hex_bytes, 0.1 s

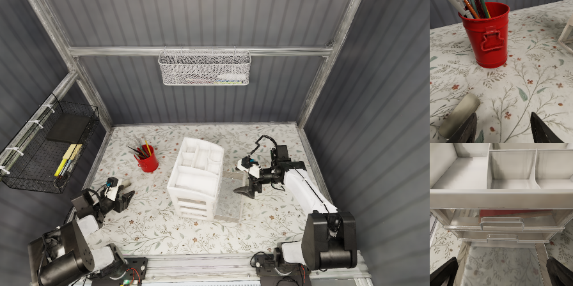R 85 702 388, -89 44 13, 15 2 99, 96. L -397 816 399, 37 44 82, 90 5 -43, 61. Camera 886, -1 77 63, 100 1 0

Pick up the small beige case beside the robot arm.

8008008008008008000007E87987DB8257E97DC5B5
